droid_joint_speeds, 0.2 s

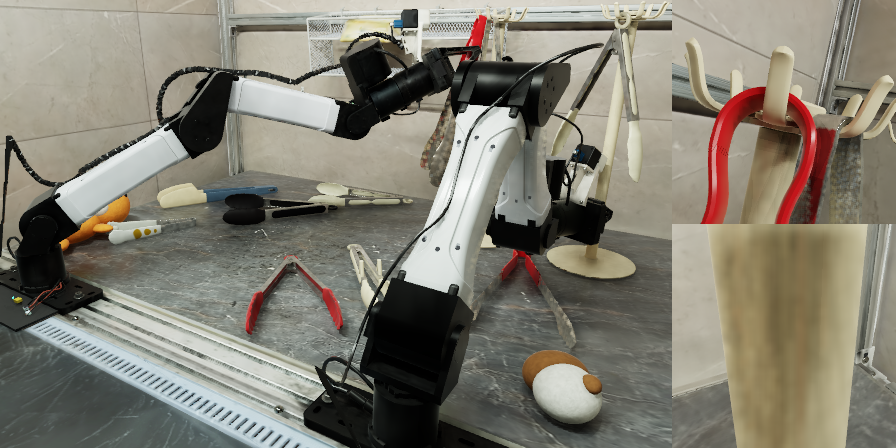R joints -3 130 63 61 24 2, 562 -405 90, 88 -46 -9, -46 -89 1, 17. L joints -38 151 137 40 11 -18, 545 -165 343, 57 -69 44, -81 -54 21, 9. Camera -374 -458 372, 80 49 -34, 53 -85 0

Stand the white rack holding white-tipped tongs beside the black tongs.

[0.00, 0.00, 0.00, 0.00, 0.00, 0.00, 1.00, 0.00, -0.03, -0.05, 0.03, -0.01, -0.02, 0.76]
